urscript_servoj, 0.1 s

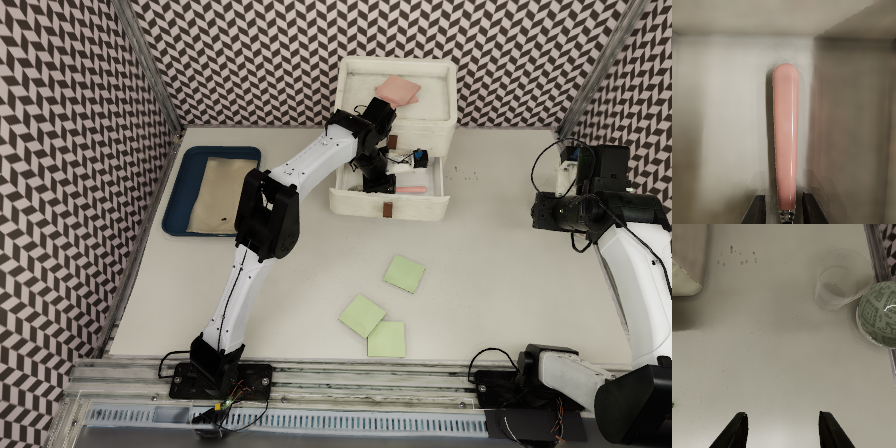R joints -5 61 62 -54 1 1, 280 -331 211, 59 -7 -80, -11 -99 0, 44. L joints -35 135 128 -60 17 52, 429 -44 106, 14 -45 -88, -99 -4 -13, 24. Camera -198 47 859, 57 4 -82, 3 -100 -2
servoj([-0.0845, 1.0606, 1.0766, -0.9382, 0.0097, 0.0098]) # right
rq_move(135) # right
servoj([-0.6051, 2.3637, 2.2400, -1.0427, 0.2948, 0.9050]) # left
rq_move(191) # left

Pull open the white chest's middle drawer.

rq_move(134) # right
servoj([-0.6071, 2.3659, 2.2550, -1.0634, 0.3033, 0.9080]) # left
rq_move(190) # left
